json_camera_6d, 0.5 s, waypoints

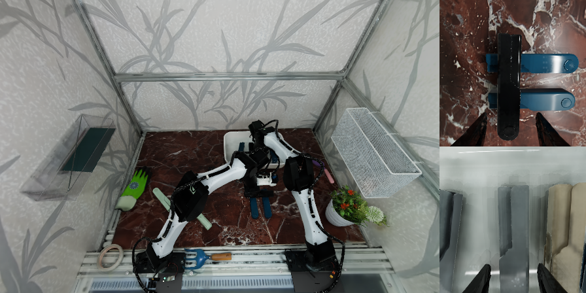R 208 42 1066, 1 40 92, 100 -1 -1, 48. L 162 206 868, 31 62 72, 3 75 -66, 53. Camera 882, -1 -64 -77
{"right": {"position": [0.208, 0.042, 1.066], "rotation": [-0.003, -0.916, 0.402, 1.000, -0.008, -0.009], "gripper": 0.048}, "left": {"position": [0.162, 0.206, 0.868], "rotation": [0.949, -0.229, -0.217, 0.030, 0.751, -0.659], "gripper": 0.053}}

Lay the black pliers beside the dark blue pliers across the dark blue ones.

{"right": {"position": [0.188, 0.012, 0.990], "rotation": [-0.001, -0.937, 0.349, 1.000, -0.002, -0.002], "gripper": 0.054}, "left": {"position": [0.087, 0.174, 0.826], "rotation": [0.903, -0.420, -0.095, 0.278, 0.737, -0.617], "gripper": 0.054}}
